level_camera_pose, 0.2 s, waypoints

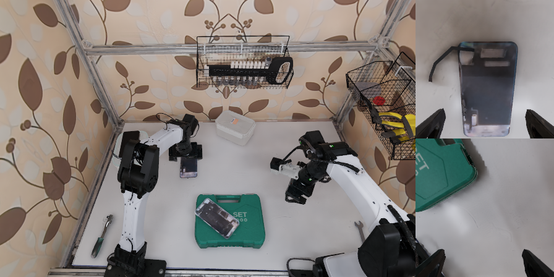R 266 734 405, -21 97 12, 50 0 87, 91. L -123 848 628, 0 98 19, 100 -1 5, 90. Camera 893, -3 75 66, 100 4 0
R566684351479597512550500587091 L469712407500598519600499505090

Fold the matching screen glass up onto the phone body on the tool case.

R566684351479597512550500587092 L470718407499599516600500504092
